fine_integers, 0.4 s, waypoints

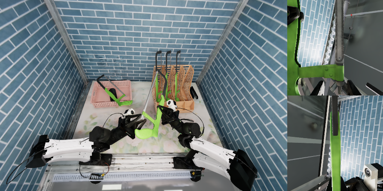R 183 -64 378, 36 75 55, 9 56 -82, 8. L 95 27 417, 32 -77 56, 20 63 75, 34. Camera -148 34 882, 63 -2 -78, 3 -100 5
18320,-6353,37837,-9468,2909,-2637,783,9515,2691,41707,8934,3956,-466,3426

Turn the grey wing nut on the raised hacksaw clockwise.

18481,-6184,37424,-9733,3010,-2568,0,9372,2678,41808,8777,3896,-513,0
